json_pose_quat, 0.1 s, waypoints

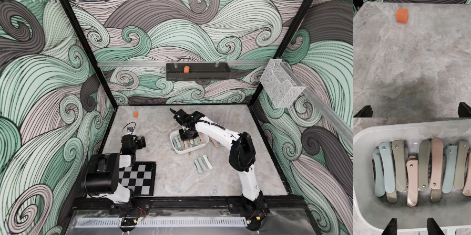R 344 -2 121, 22 5 -97, 25 -97 1, 33. L 379 332 63, 85 9 -52, 11 -99 1, 93. Camera -125 58 876, 64 0 -76, -1 -100 -1
{"right": {"position": [0.344, -0.002, 0.121], "rotation": [0.012, -0.985, -0.128, -0.114], "gripper": 0.033}, "left": {"position": [0.379, 0.332, 0.063], "rotation": [0.022, -0.870, -0.053, -0.490], "gripper": 0.093}}

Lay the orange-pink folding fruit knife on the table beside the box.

{"right": {"position": [0.334, -0.003, 0.077], "rotation": [0.003, -0.992, -0.122, -0.023], "gripper": 0.034}}
